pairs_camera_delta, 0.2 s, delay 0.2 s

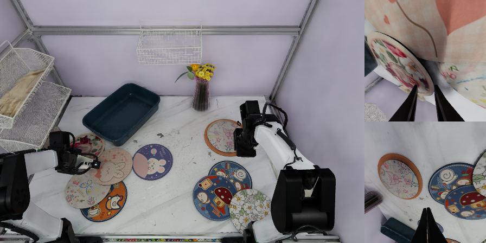R 219 108 817, -2 42 90, -4 90 -43, 0. L -456 174 909, -18 24 95, -15 95 -27, 29. Camera 824, 0 -64 -76

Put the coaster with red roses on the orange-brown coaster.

R: position x=+0 y=+0 z=+0 rotation rx=+0.1 ry=-0.1 rz=+0.0 | L: position x=+5 y=-28 z=-8 rotation rx=+13.4 ry=+1.8 rz=-0.9 grip=+1
